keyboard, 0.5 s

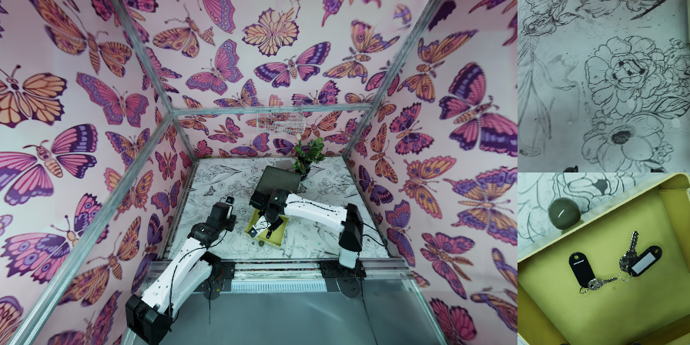R 25 736 280, -12 99 2, -65 -9 75, 35. L -164 749 327, 14 78 62, 95 8 -31, 38. Camera 877, -2 77 63, 100 3 0

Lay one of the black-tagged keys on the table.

R> d21 f55 w4 k5 q12 l3 L> d1 f1 x1
